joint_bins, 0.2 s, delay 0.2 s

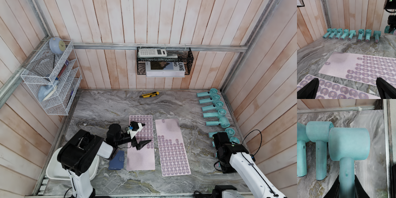R joints -1 61 34 -60 30 89, 151 -388 81, 5 -49 -87, -100 0 -6, 22. L joints -23 107 31 65 47 12, 318 33 117, 32 -94 -13, -95 -31 -6, 94. Camera -93 48 896, 64 -3 -76, -2 -100 3

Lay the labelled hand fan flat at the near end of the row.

126 127 120 139 131 127 0 128 128 128 128 128 128 255
